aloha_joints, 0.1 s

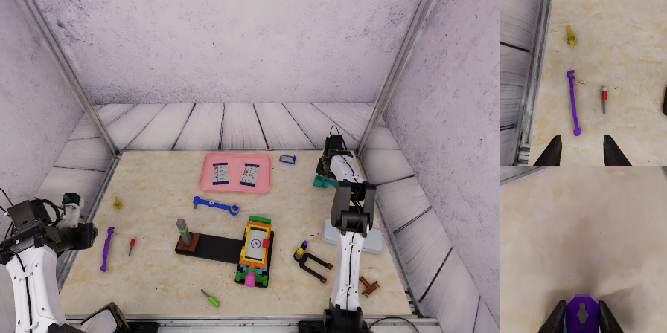R joints -6 141 118 -40 6 13, 582 -401 40, 46 -19 -87, -39 -92 0, 28. L joints 36 58 55 -57 16 26, 229 408 195, 57 5 -82, 8 -100 0, 36. Camera -133 -67 892, 66 0 -75, 0 -100 0
[0.626, 1.005, 0.958, -0.994, 0.285, 0.451, 0.41, -0.111, 2.459, 2.065, -0.693, 0.106, 0.236, 0.31]

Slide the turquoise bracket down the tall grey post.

[0.626, 1.005, 0.958, -0.994, 0.285, 0.451, 0.40, -0.107, 2.427, 2.119, -0.796, 0.110, 0.234, 0.00]
